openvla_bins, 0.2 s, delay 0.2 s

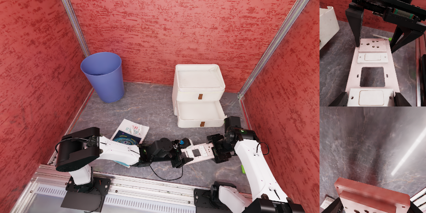R 253 218 721, -21 45 87, 22 89 -41, 70. L 137 223 697, 90 10 43, 23 73 -64, 56. Camera 821, 2 -62 -78

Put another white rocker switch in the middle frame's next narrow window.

128 128 128 128 128 128 154 128 128 128 128 128 128 43
